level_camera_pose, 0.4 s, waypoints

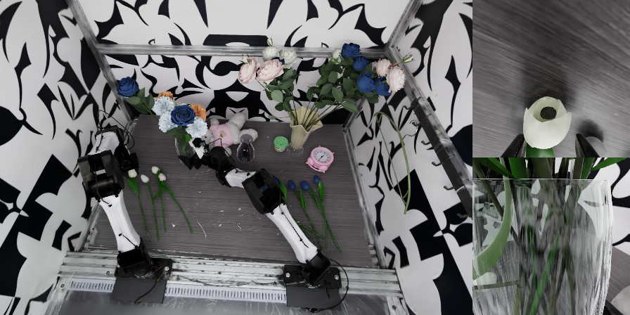R -222 901 656, -88 2 47, 47 0 88, 81. L -466 965 574, 4 99 -10, 92 0 39, 39. Camera 997, 0 83 57, 100 0 0
R445725414412502547547500588081 L383741393504599490592500539039

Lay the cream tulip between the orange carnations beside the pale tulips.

R445725414412502547547500588073 L389723406518592535584467542038
